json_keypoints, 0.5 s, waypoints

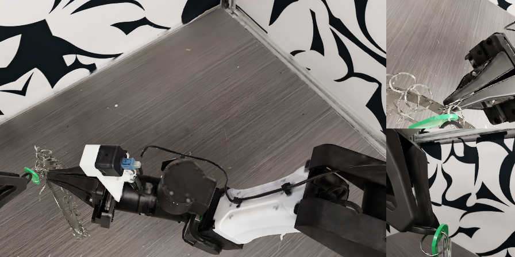R 430 22 239, 68 70 22, 72 -70 0, 2. L 438 74 271, 0 -82 -57, -87 -28 40, 17. Camera 136 -4 753, 41 -30 -86, -59 -81 0
{"right": {"points": [348.1, -62.2, 212.1, 421.8, 29.4, 238.6, 437.5, 14.2, 238.6]}, "left": {"points": [438.4, 173.0, 339.3, 422.2, 69.0, 278.9, 454.3, 79.1, 264.0]}}

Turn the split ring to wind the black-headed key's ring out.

{"right": {"points": [359.9, -73.7, 216.4, 424.4, 25.7, 238.0, 440.2, 13.4, 237.9]}, "left": {"points": [423.4, 168.3, 347.8, 431.5, 67.3, 282.6, 448.5, 76.0, 274.5]}}
